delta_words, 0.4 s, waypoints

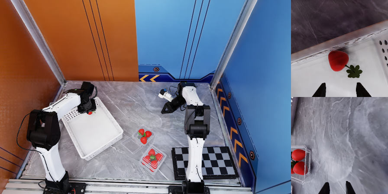R 107 840 576, -63 77 -3, 54 47 70, 23. L -367 839 591, -17 94 31, 95 7 32, 42. Camera 920, -1 77 64, 100 1 0

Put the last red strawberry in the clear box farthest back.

R right 0 close 1 L left 14 down 51 away 24 tipnear 5 ccw 12 tipleft 6 open 11
